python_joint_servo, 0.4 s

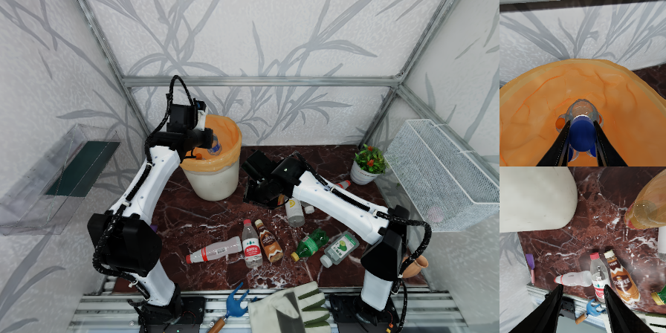R joints 50 111 108 -64 -1 60, 291 44 199, 24 32 -92, -13 -93 -35, 53. L joints -8 101 102 -36 3 2, 509 217 307, 80 -17 -58, -21 -98 0, 29. Camera -49 59 795, 64 0 -77, -1 -100 0
right.servo_j([0.874, 1.935, 1.886, -1.119, -0.023, 1.049])
right.gripper.move(0.053)
left.servo_j([-0.145, 1.768, 1.782, -0.622, 0.053, 0.031])
left.gripper.move(0.029)

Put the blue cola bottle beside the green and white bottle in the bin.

right.servo_j([0.916, 2.106, 2.018, -1.272, 0.011, 0.923])
right.gripper.move(0.052)
left.servo_j([-0.145, 1.972, 1.946, -0.776, 0.088, 0.301])
left.gripper.move(0.000)
